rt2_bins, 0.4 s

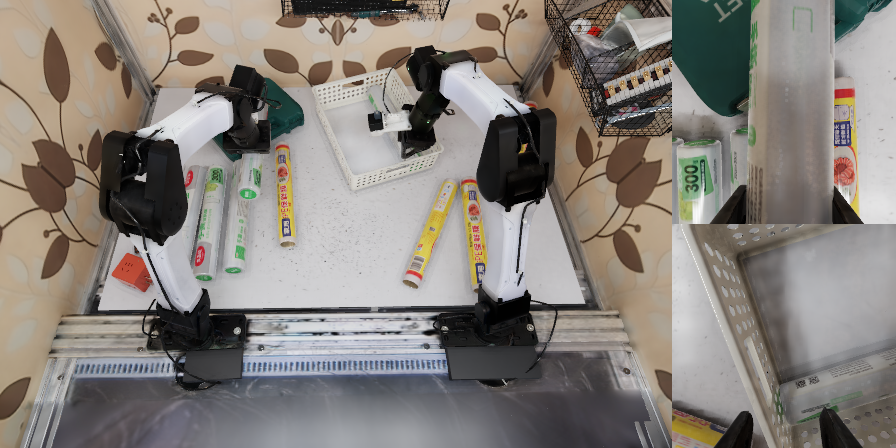R 416 -158 116, 5 21 -98, 100 3 6, 46. L 415 205 121, 37 2 -93, 2 -100 -1, 48. Camera -194 17 839, 48 -1 -88, -1 -100 0

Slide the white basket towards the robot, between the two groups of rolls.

0 120 129 127 125 133 154 132 128 127 129 128 126 127 158
